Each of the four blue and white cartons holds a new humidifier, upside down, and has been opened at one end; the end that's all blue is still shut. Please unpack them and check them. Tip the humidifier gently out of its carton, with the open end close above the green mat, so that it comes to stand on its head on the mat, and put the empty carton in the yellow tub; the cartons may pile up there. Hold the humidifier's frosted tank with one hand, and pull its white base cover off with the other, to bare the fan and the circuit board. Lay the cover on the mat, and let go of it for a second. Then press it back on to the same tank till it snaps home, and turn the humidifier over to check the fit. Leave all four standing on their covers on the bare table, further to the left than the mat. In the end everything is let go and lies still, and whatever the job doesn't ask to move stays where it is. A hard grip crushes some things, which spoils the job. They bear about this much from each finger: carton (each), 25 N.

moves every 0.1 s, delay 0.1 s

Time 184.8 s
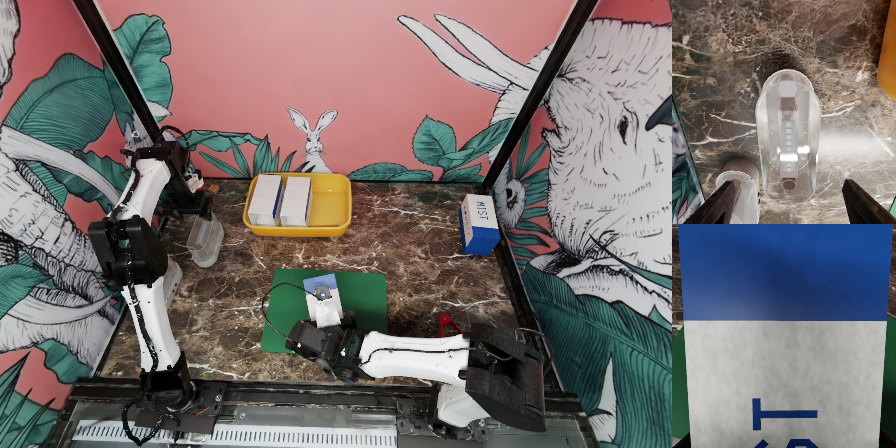C553 R495695324489569572598495519079 L397686393497600498600503495079

R503469492531509514500
R505470490530509515500
R506471488529509515500
R507474487529509515500
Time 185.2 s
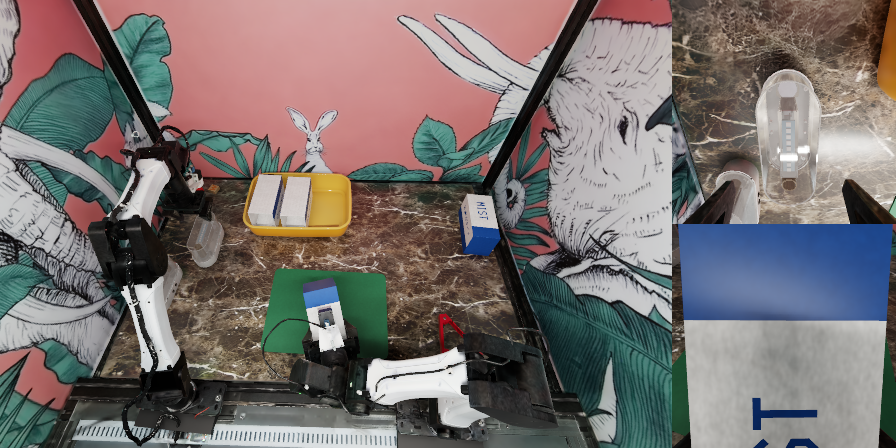C553 R496694317485550585598495520079 L397686393497600498600503495079

R507479486528508513500
R508485484527506511500
R505487486522505508500
R502486488519503507500
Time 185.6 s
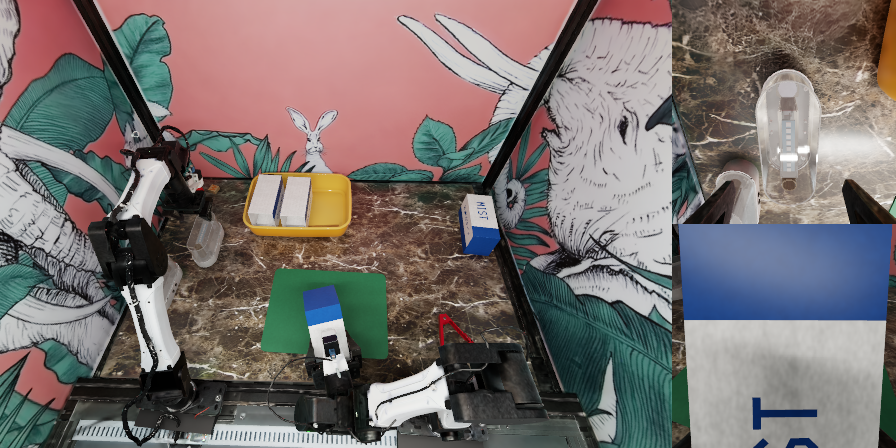C553 R497694310481530594598496521079 L397686393497600498600503495079

R499482497513503505500
R501483504507503502500
R501480514502504500500
R503479520499504498500
